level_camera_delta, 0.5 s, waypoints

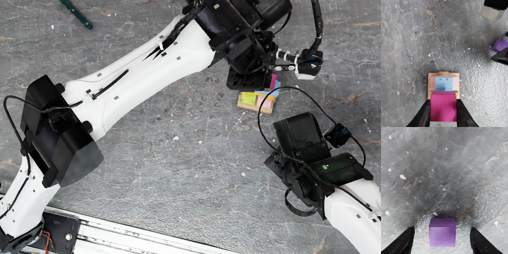R 209 736 44, 12 99 12, 71 0 -70, 70. L 140 646 210, 49 87 -11, -22 0 -97, 29. Camera 755, 0 98 18, 100 0 0

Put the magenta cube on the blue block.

R500500500500500500499 L500509499500500500471
